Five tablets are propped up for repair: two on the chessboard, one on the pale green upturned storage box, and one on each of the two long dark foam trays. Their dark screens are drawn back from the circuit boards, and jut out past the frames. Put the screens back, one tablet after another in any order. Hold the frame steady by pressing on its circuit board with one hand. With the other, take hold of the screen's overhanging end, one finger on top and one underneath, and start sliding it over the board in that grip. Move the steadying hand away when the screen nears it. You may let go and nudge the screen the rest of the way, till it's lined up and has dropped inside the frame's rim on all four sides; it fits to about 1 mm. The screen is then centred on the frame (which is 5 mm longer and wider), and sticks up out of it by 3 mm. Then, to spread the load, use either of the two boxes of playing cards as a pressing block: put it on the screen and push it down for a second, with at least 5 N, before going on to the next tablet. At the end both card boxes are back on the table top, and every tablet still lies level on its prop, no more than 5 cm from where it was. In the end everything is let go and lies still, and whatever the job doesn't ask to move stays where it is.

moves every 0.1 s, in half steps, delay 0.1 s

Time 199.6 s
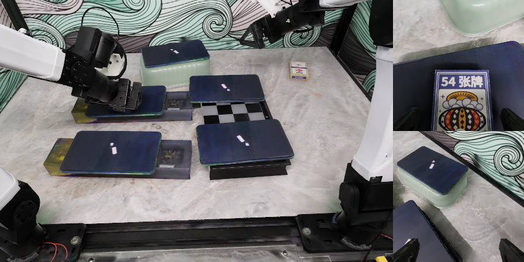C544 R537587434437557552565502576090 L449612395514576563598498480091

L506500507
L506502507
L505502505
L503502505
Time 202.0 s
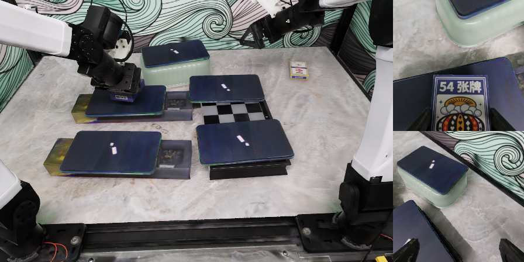C544 R537587434437557552565503576090 L453605402513580559598499479061

L548420598515498495490
L549420602517496494490
L549420604519496494490
L549420604519496494490
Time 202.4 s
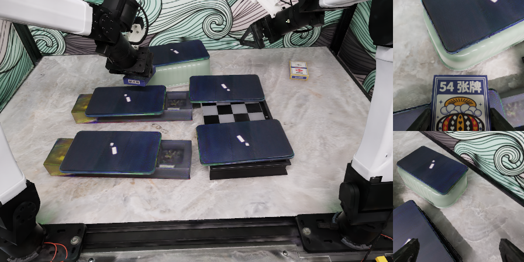C544 R537587434437557552565503576090 L460602414514581557598499478061

L549422604519496494490
L547426604519496494490
L549430602519496494490
L548432600519496494490
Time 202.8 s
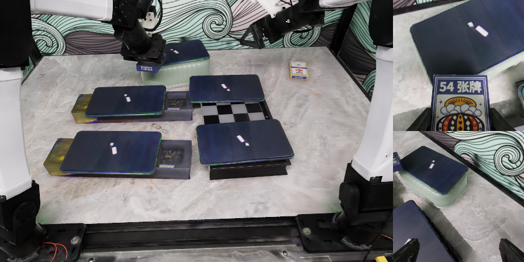C544 R537587434437557552565503576090 L467601427514581557597499478061

L548440600519496494490
L548444600519496494490
L546446597517496494490
L542458591517494494490
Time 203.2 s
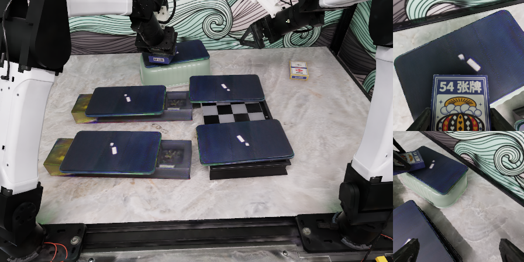C544 R537587434437557552565503576090 L474602441514580558597499477061

L541468583518494496490
L526484556518496496490
L515496533516496497490
L505508513510496498490
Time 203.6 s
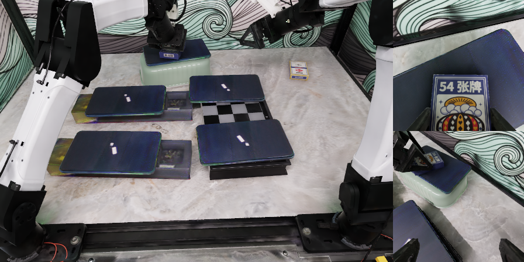C544 R537587434437557552565503576090 L480605451515578561598499478061

L498522502502496500490
L492548483489498505490
L487574468477500509490
L486578466475500509490
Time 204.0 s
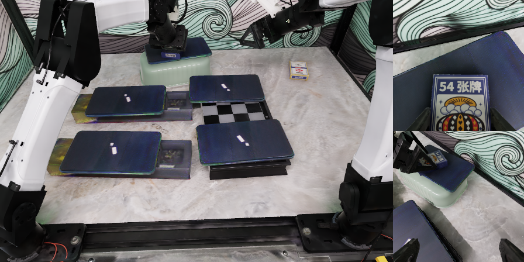C544 R537587434437557552565503576090 L481605453515575565598499479061

L484606456466500514490
L480634445457500518490
L478632445459500517490
L478634447459500517490
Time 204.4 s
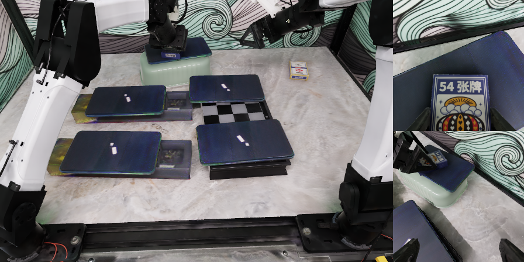C544 R537587434437557552565503576090 L481605453515575564598499479061

L478634445459500517490
L478632445459500517490
L478632445459500517490
L478632445459500517490
L478632445459500517490
L478634445459500517490
L478632445459500517490
L478632445459500517490
L478632445459500517490
L478632445459500517490
L478632445459500517490
L478632445459500517490
L478632445459500517490
L500500500500500500490
hold
L499508496
L499510496
L498520492494500501490
L495530489491500504490
L494544483487500505490
L493558477481500506490
L489576470475502509490
L488594462470502511490
L484610456466502514490
L481626451460502515490
L481624451460502515490
L482622453462502514490
L484620452462502514490
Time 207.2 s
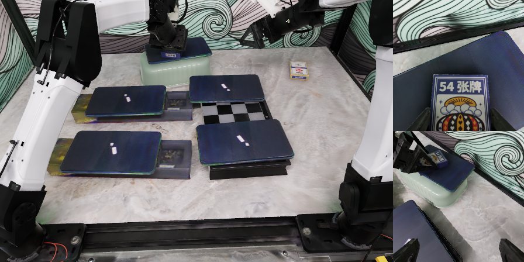C544 R537587434437557552565503576090 L481605454515575564598499479061

L484620452462502514490
L484620452462502514490
L482620453462502514490
L484620452464502514490
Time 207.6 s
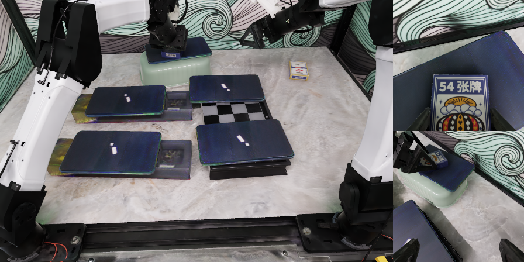C544 R537587434437557552565503576090 L481605454515575564598499479061

L484620452464502514490
L482620453462502514490
L481622451462502514490
L482620453464502514490
L484620452464502514490
L484620452462502514490
L481622451462502514490
L486594462472500510490
L490568472479500509490
L494544481487500505490
L495522489493500504490
L495524489493500504490
L495524489493500504490
L497524488492500502490
L497526488492500502490
L497526488492500502490
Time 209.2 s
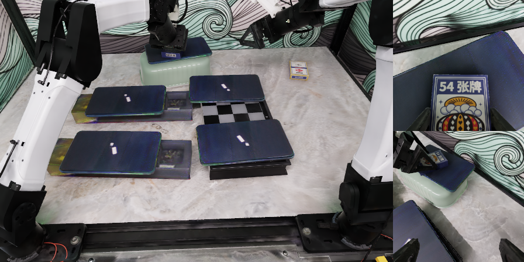C544 R537587434437557552565503576090 L481605454515575564598499479061

L495526489493500504490
L495524489493500504490
L495524489491500504490
L495524489491500504490
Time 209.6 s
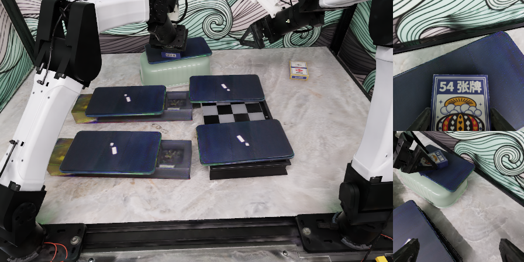C544 R537587434437557552565503576090 L481605454515575565598499479061

L495524489491500504490
L495522489493500504490
L496522491493500504490
L498520490492500502490
L498518492494500501490
L496518493494500501490
L496518493495500503490
L496518493495500503490
L496518493494500501490
L496518493494500501490
L498516492495500503490
L496516493495500503490
L496516493494500501490
L498516492494500501490
L496496493495500503490
L497474495494500501490
L497450495
L496428493
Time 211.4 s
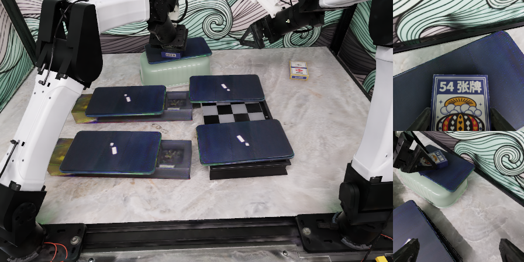C544 R537587434437557552565503576090 L481605454514576563598499479061

L496412491504500499490
L496394491512502497490
L494388491517502494490
L493374487519502494490
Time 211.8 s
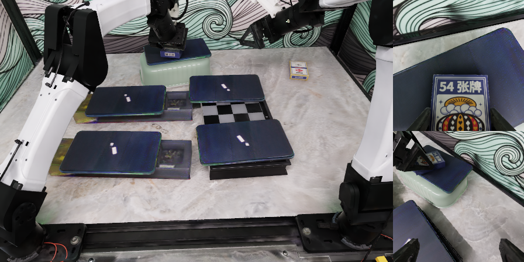C544 R537587434437557552565503576090 L480604451513580558598499479061

L464374487519490494490
L440374497523478495490
L418378508527472494490
L402378521532468495490
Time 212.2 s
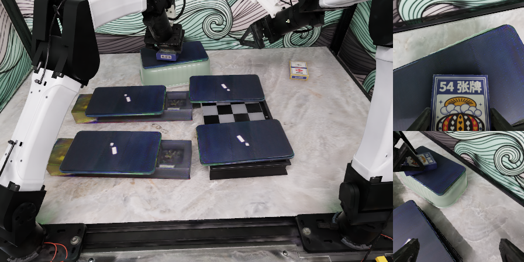C544 R537587434437557552565503576090 L477604445511584553598499482061

L415380535534472495490
L405382543538470496490
L428382544538476496490
L446380542538480498490
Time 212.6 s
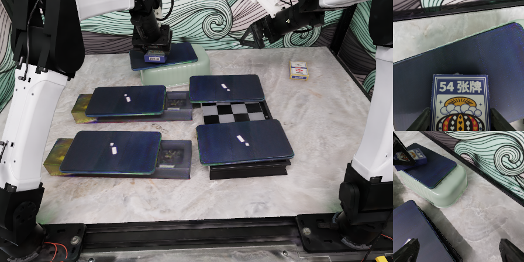C544 R537587434437557552565503576090 L467604442506585552600499490061

L430384544538476498490
L411386542539472500490
L417386541539474500490
L397388543537470500490
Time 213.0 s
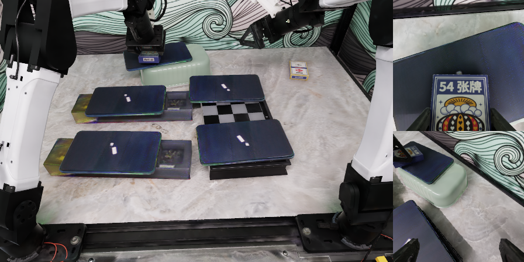C544 R537587434437557552565503576090 L462604442503585552600499496061

L418388545537474500490
L440388542537480500490
L429392540537476502490
L410396538537472502490
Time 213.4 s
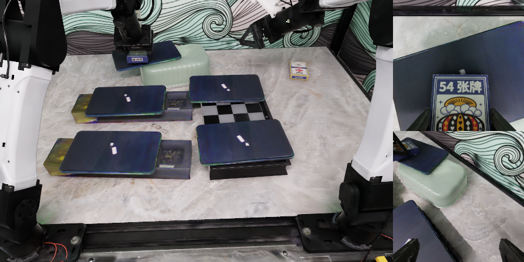C544 R537587434437557552565503576090 L453604443499585553600499503061

L385402535536466505490
L394400537534470505490
L416400537534474505490
L416404537534474505490
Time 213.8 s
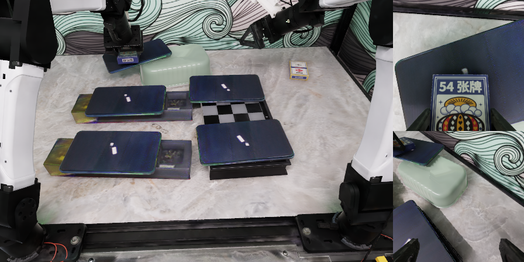C544 R537587434437557552565503576090 L443605442493585552599500513061

L420396544539474502490
L419390552545476498490
L446382555547482498490
L442384555547482500490
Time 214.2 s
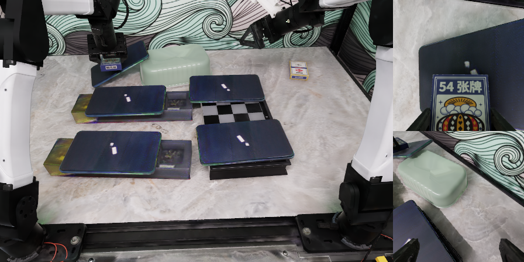C544 R537587434437557552565503576090 L430609440483587547597506524061

L430386554547478500490
L412390556547474500490
L426388555547478502490
L446382555546484502490
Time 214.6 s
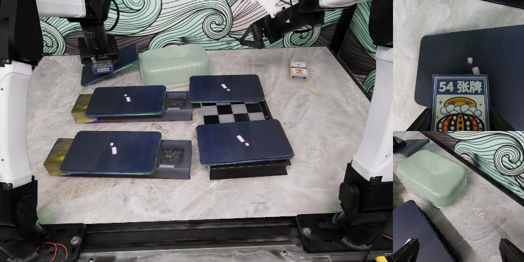C544 R537587434437557552565503576090 L421612439480587545595506532061

L473368565550490503490
L490356576556494502490
L497354580558496502490
L497354580558496502490
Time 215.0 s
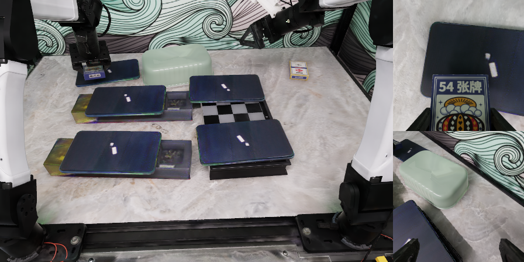C544 R537587434437557552565503576090 L416615436477589540593508536061

L497356579556496502490
L496360575554496503490
L469382566549488502490
L440416552541482501490
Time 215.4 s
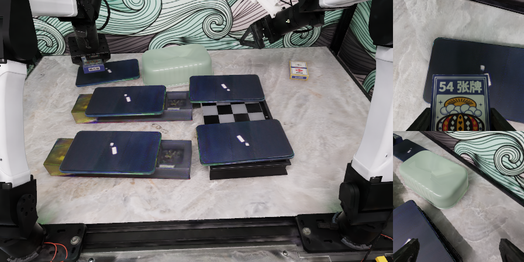C544 R537587434437557552565503576090 L415608441475584548593506537061

L418460538529476502490
L430490527518482500490
L421510521515480501490
L423524523513480501490
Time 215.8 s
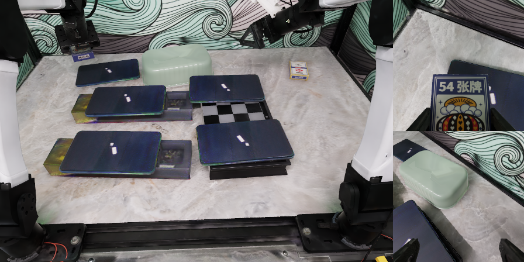C544 R537587434437557552565503576090 L406600443470579553589503546061

L417536524512476499490
L440538523510482500490
L433554523508480500490
L435564522506482501490
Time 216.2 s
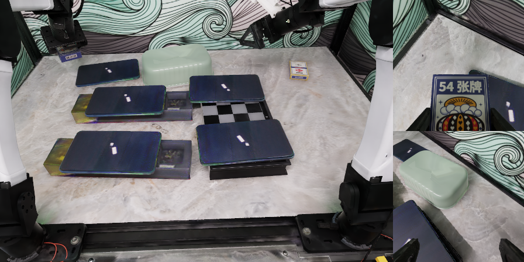C544 R537587434437557552565503576090 L396600443464577552583502555061

L436566524506482501490
L437562522506482501490
L452548523506486501490
L460540525509486502490
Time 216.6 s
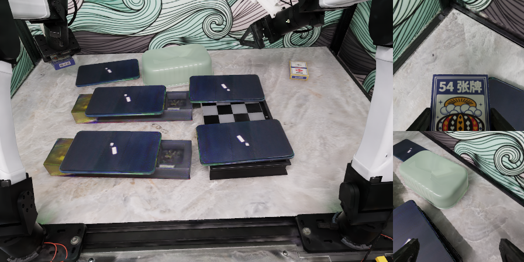C544 R537587434437557552565503576090 L388607443460578547579503562061

L467532528511488502490
L469532525511488502490
L468536523511488502490
L468538521509488502490
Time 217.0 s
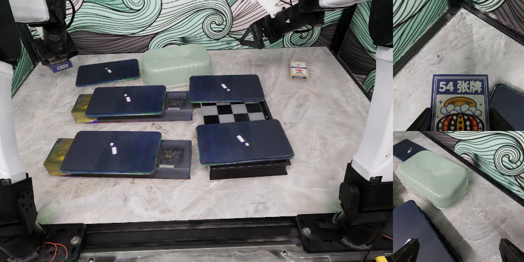C544 R537587434437557552565503576090 L385609443457578546575503566061

L466538522509488502490
L468538521507488503490
L468536521509488502490
L474532520509492502490
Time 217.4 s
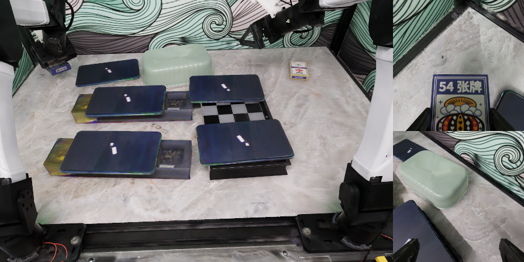C544 R537587434437557552565503576090 L383612443455578544572503569061

L477528517507494503490
L480526519507496503490
L481528518506496501490
L483528518506496501490
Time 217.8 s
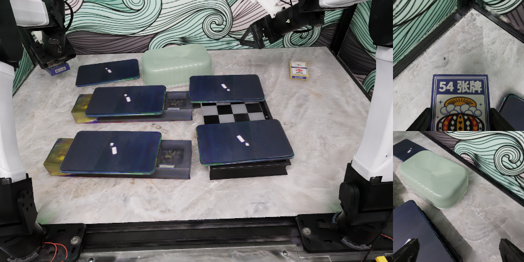C544 R537587434437557552565503576090 L382612443454577544571502570061

L483528518506496501490
L485524516
L490514512
L496498511
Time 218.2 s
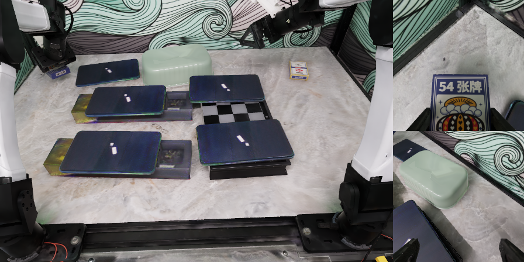C544 R537587434437557552565503576090 L380616444453577543570502571061

L500490508
L501490506
L502494502
L502496500
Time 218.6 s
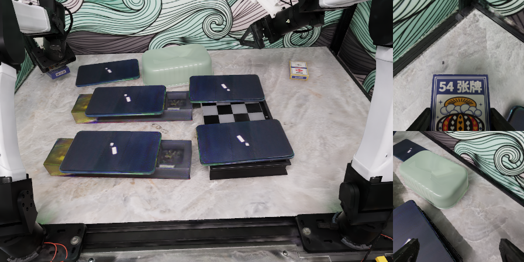C544 R537587434437557552565503576090 L379616446453576545570501572061

L502496500
L502496500
L502496500
L502496498
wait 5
L502520500
L504540499500502500490
L502550500
L502560498
L502558498
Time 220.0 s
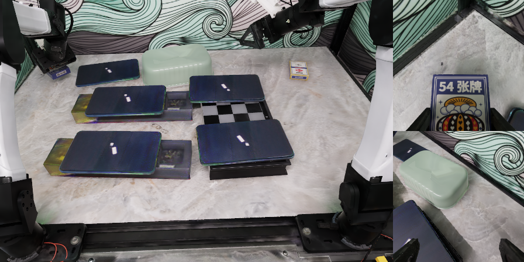C544 R537587434437557552565503576090 L379617446453575546570500572061

L502556498
L502552498
L503550493
L503546493496502499527
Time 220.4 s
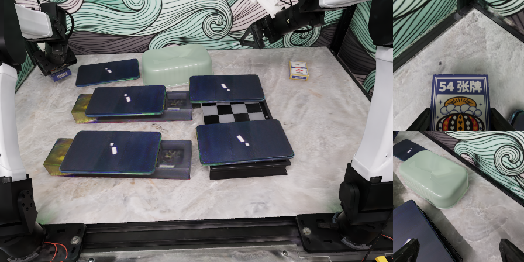C544 R537587434437557552565503576090 L379619447453574547570499572061

L503546493496502499527
L504548489494502499518
L510558479485502497500
L511562473483502496500
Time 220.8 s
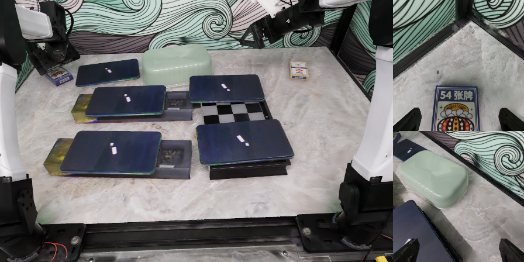C544 R537587434437557552565503576090 L378617449450570551569496572086

L509554476483502496500
L507536478485502495500
L507512484487502497500
L506472490491502496500
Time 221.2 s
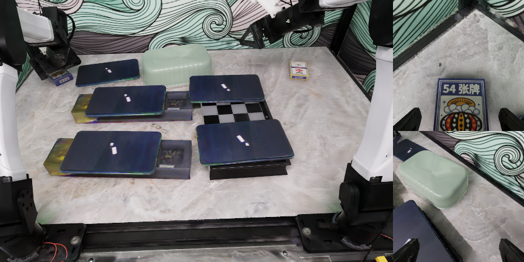C544 R537587434437557552565503576090 L378621447451573548569499573086

L505440497495502497500
L505414497
L508402490
L516396462
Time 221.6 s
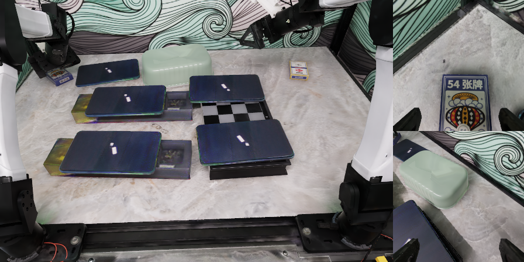C544 R537587434437557552565503576090 L379619445451576544569502573086

L520384442506502499500
L524396431508502498500
L525418437506502499500
L524442450506502499500
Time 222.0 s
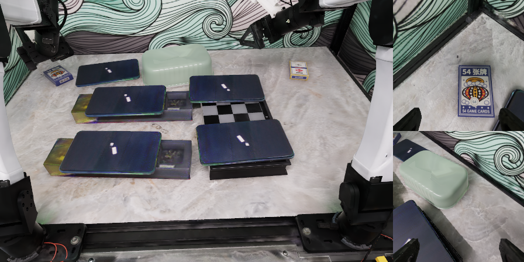C544 R537587434437557552565503576090 L380607436451576544569502572086

L523458462
L517466476
L513460483508500498500
L511456485510500500500
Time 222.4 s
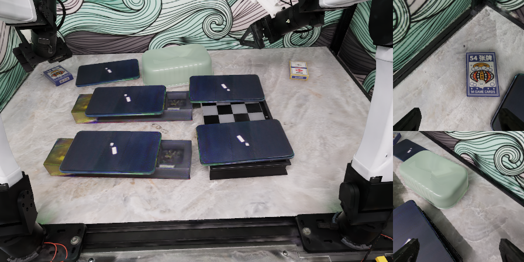C544 R537587434437557552565503576090 L383605429452577543570504572086

L511454485510500500500
L512454487510500500500
L512454489512500499500
L512456487510500500500
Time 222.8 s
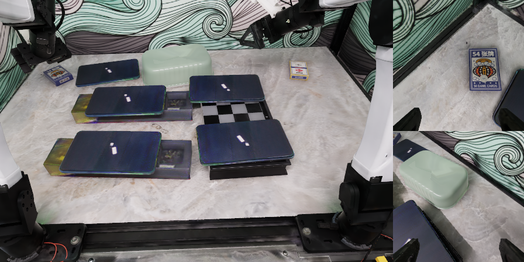C544 R537587434437557552565503576090 L383604426452577543570504572086

L510458488510500500500
L507458496510500500500
L506462501510500500500
L507464503510500500500
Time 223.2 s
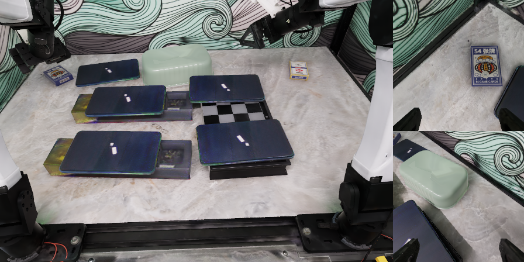C544 R537587434437557552565503576090 L384603424452577543570503572086

L507464503510500500500
L507464503510500500500
L507466503510500500500
L503478503506500501500
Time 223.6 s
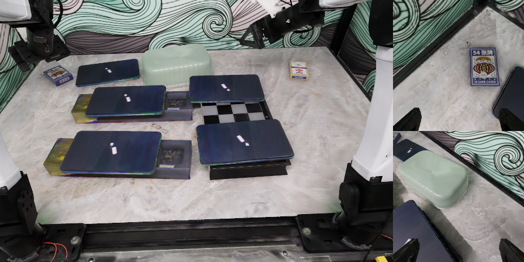C544 R537587434437557552565503576090 L384600424452576545570502572086

L500494502
L500504500
L500506500
L500506500
L500506500
L500506500
L500506500
L500506500
L500506500
L500506500
L498518527492500493500
L497532552487500488500
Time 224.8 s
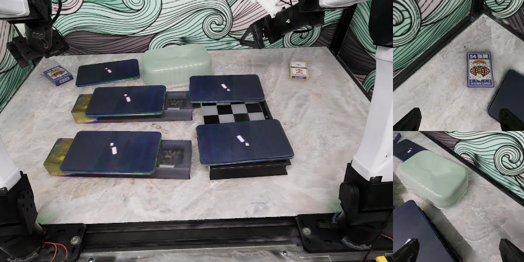C544 R537587434437557552565503576090 L385597425452575546570500572086

L495546573484500485500
L498554566484502483500
L500556547482502483500
L499548533484502485500
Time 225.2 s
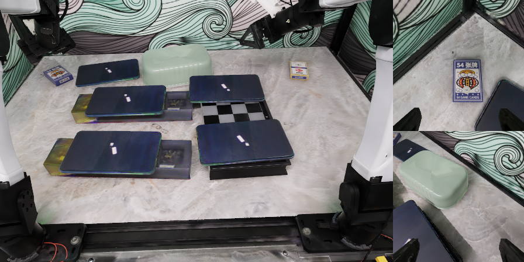C544 R537587434437557552565503576090 L385603437455578544570500571086

L498534517487500486500
L495532507489500488500
L493532504489500488500
L491534506489500488500
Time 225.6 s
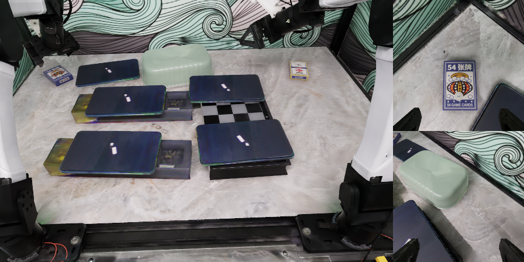C544 R537587434437557552565503576090 L385607442459582540570500571086

L491534506489500488500
L493532504492500490500
L494528501492500490500
L494526501492500490500
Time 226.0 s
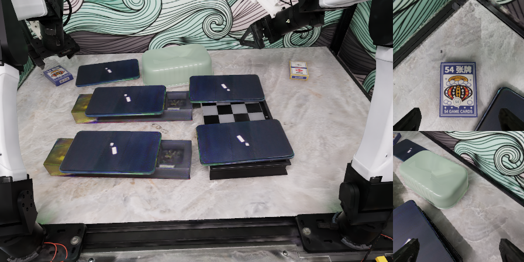C544 R537587434437557552565503576090 L384611443461584538570501571086

L495526505492500490500
L494522499492500492500
L497520495494500491500
L498516492494500493500
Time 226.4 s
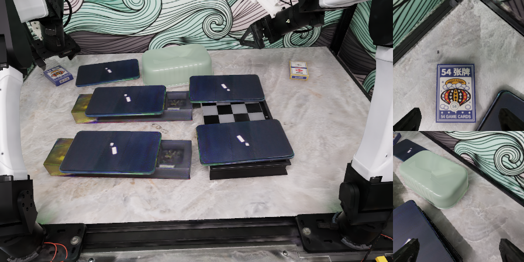C544 R537587434437557552565503576090 L383613445463585537570500571086

L497514495494500493500
L496514493495500495500
L495512495497500495500
L495512495
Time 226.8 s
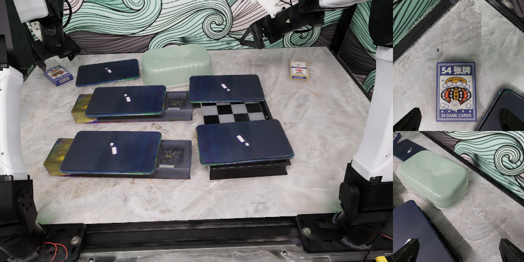C544 R537587434437557552565503576090 L383613444464586536570500571086

L497510497
L500510498
L504506499
hold
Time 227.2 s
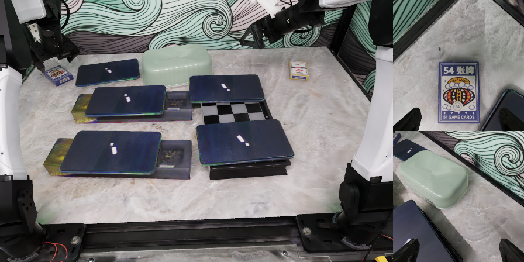C544 R537587434437557552565503576090 L383614444465587535570500571086

hold
L500496502
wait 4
L498512500
L498526500
L498534500
L498530498
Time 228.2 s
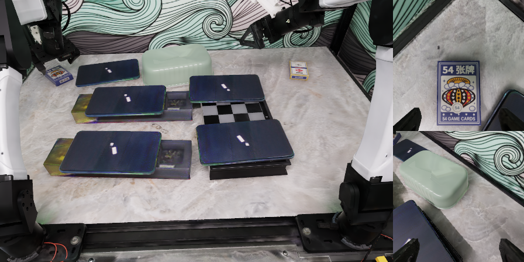C544 R537587434437557552565503576090 L383617444465587534570500571086

L498524502
L497522505
L497524503
L497524503
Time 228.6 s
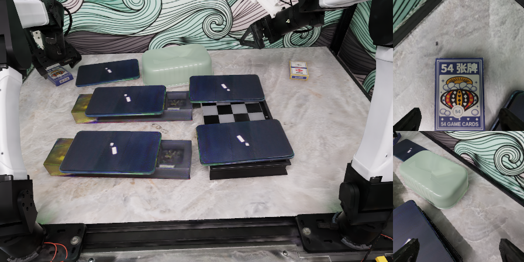C544 R537587434437557552565503576090 L383620443465587534570500571086

L496528501
L496530499
L496528499
L495524497
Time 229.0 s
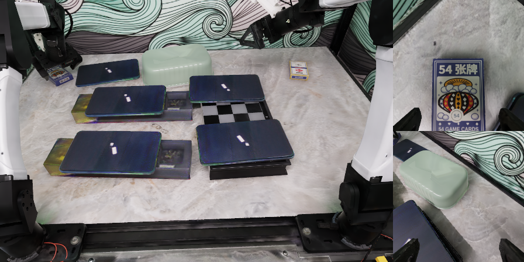C544 R537587434437557552565503576090 L383621444465587535570499571086

L496518499
L495516497
L495514497
L497514497
